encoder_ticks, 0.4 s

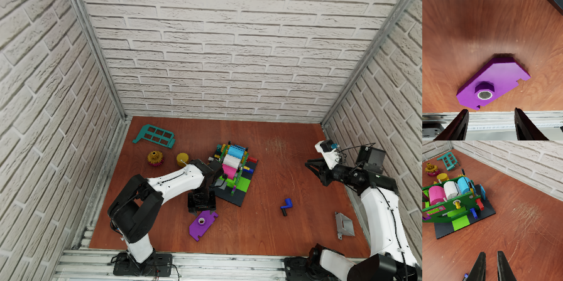R joints -20 65 59 -45 -47 -43, 305 -283 252, 64 54 -54, 65 -76 0, 16. L joints -41 98 65 -63 13 -46, 177 100 72, -24 -9 -97, 11 -99 7, 52. Camera -111 93 905, 61 -2 -79, 2 -100 4
1823,2788,2715,1537,1512,1554,16,1582,3165,2787,1329,2192,1524,52

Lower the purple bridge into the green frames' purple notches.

1823,2788,2715,1537,1512,1554,15,1576,3172,2779,1314,2180,1511,52
